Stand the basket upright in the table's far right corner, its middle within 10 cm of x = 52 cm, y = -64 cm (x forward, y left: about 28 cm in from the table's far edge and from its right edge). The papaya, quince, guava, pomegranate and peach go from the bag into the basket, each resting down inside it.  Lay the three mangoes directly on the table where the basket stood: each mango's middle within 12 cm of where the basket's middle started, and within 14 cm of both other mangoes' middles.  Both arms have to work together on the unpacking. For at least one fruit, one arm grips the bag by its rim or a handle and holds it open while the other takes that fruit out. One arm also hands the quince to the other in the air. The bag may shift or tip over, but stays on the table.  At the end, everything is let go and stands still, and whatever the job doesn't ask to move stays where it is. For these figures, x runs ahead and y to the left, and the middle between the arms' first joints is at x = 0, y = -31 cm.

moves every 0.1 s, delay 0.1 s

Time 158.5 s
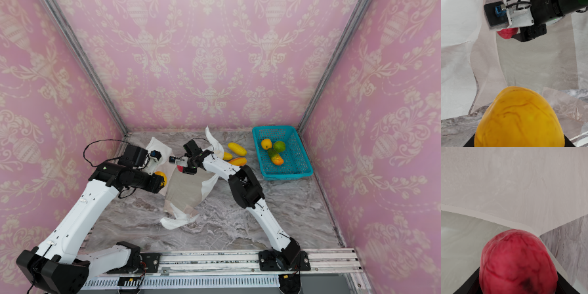C551 R453713386450582529505469595061 L433665341524588541591495460060

R501429496506502507500 L505469493508515495500
R498427488507502508500 L504467491508517494500
R502423475505503506500 L498449492513519492500
R498425479506502507500 L498449496514516492500
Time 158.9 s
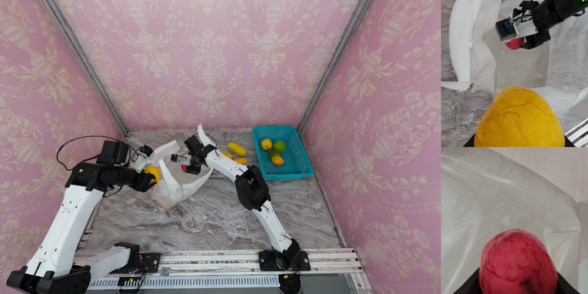C551 R459705379458587526507475597061 L430655339532584545586495449060

R490425493509501511500 L506465497511513494500
R494421490509502511500 L507466493510516493500
R502418479506503508500 L500451492514518491500
R500421484508503509500 L500452495515516492500
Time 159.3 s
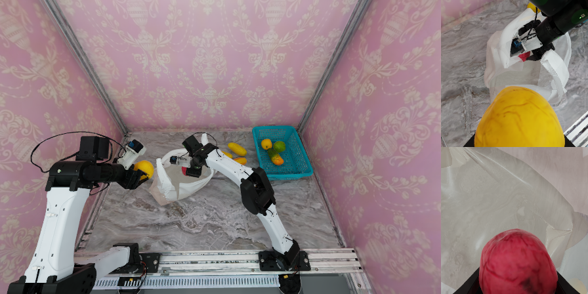C551 R463697371462590523508478597061 L426644339539578549581496442060

R492425492510501512500 L507466495512514494500
R493428494510502513500 L514481493508514494500
R497431491507504512500 L510481495508511494500
R501424484506506512500 L507475498510510494500
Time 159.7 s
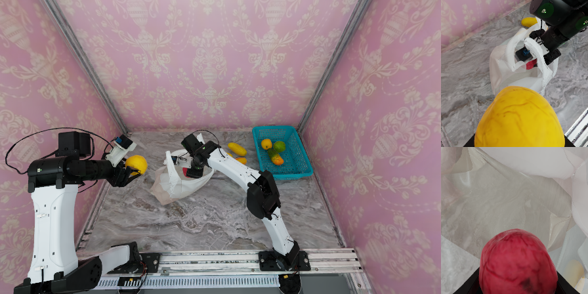C551 R466689364465591522510480598061 L426637337546573551576498435060

R495426489508504513500 L506477499509508495500
R492429495510503514500 L508480499508507495500
R497431496507508516500 L509485499506506495500
R504431491504514517500 L508487500506505496500
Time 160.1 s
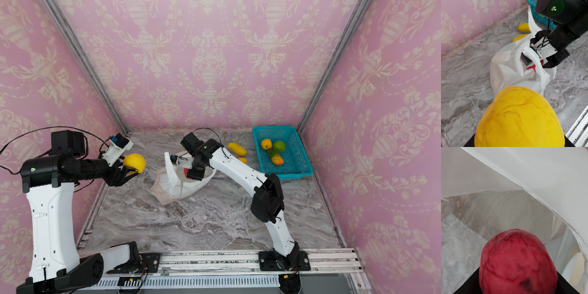C551 R469681359467592521515483597061 L425635337549570552573500432060

R503432492504514517500 L507487501506504496500
R505431492504517519500 L506487501506504496500
R505438493503517519500 L506487501506503496500
R502447497503515517500 L505488501505503497500
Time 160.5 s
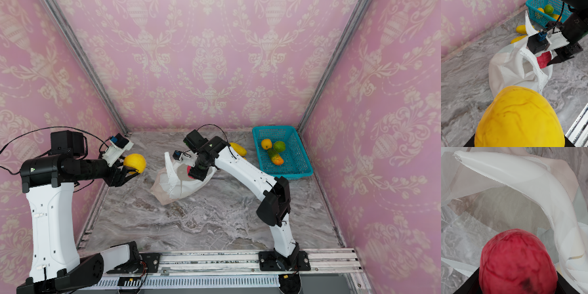C551 R474672354467592522532489594061 L426633337551568553572500431060

R500450498503514517500 L504491501504502498500
R499452500504513517500 L502494501503501499500
R499451501505512517500 L501498501
R498450502506510517500 L500500501
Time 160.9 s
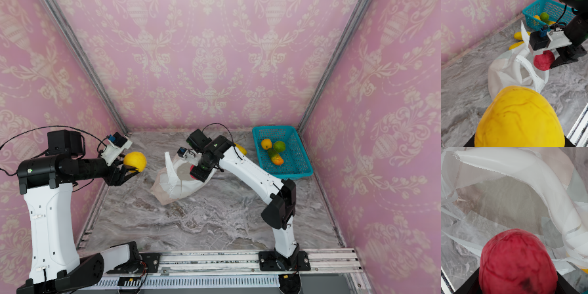C551 R478669351468592521545495589061 L427631337553566554571500429060

R497451503507509517500
R495454505508506516500
R494455505508506515500
R494455505508506515500
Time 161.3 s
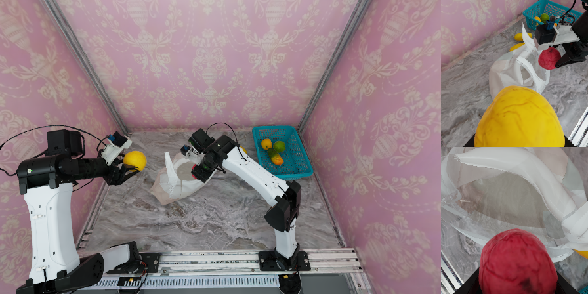C551 R479667349468592521552498586061 L427631337553565554571501429060

R495454504508506516500 L500502499
R494453506509505516500 L499502500
R492453507510503516500 L499503500
R491456508511501515500 L499503500
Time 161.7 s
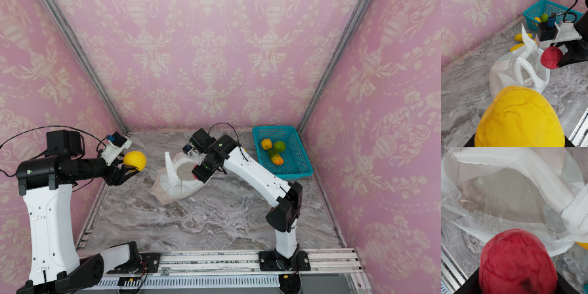C551 R481666348468593521556501583061 L427631337553565555571502429060

R489458509511500514500 L499502500
R489458509511500514500
R489458509511500515500
R489460509511500514500
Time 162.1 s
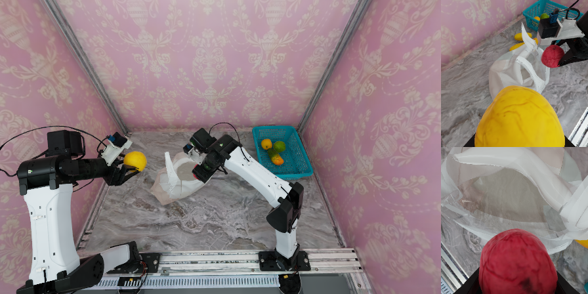C551 R481664348467592522557501582061 L427631337553565554571501429060

R489468508509500512500
R490480508506499508500
R492495506503499504500
R495504504
